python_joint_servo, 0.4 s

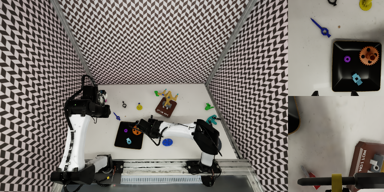R joints 64 107 71 -32 40 -23, 272 10 81, 70 -5 -71, 70 -18 69, 10. L joints 1 68 89 -85 7 2, 238 287 287, 43 -13 -90, -8 -99 10, 33. Camera -120 56 881, 63 1 -78, 0 -100 -2
right.servo_j([1.114, 1.870, 1.231, -0.564, 0.698, -0.400])
right.gripper.move(0.010)
left.servo_j([0.015, 1.188, 1.560, -1.485, 0.128, 0.039])
left.gripper.move(0.033)

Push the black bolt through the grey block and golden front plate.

right.servo_j([1.157, 1.774, 1.170, -0.638, 0.758, -0.626])
right.gripper.move(0.000)
left.servo_j([-0.079, 1.292, 1.522, -1.358, 0.297, 0.148])
